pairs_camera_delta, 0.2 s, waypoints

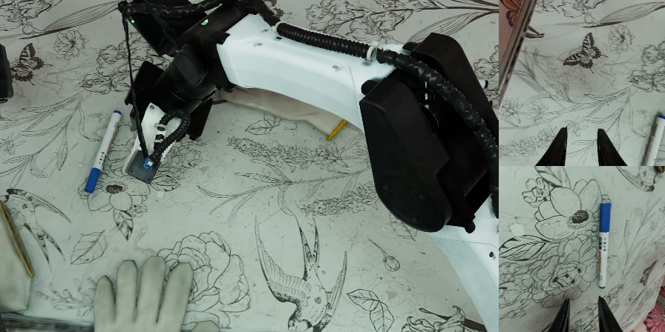R -140 -53 774, -51 35 79, -83 -45 -34, 26. L -344 -109 745, -11 -5 99, 98 -16 10, 28. Camera 703, 0 -51 -86

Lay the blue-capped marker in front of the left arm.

R: position x=+5 y=-15 z=-19 rotation rx=+1.5 ry=-0.9 rz=+0.0 grip=-1 | L: position x=+0 y=+0 z=+0 rotation rx=+0.1 ry=+0.0 rz=-0.1
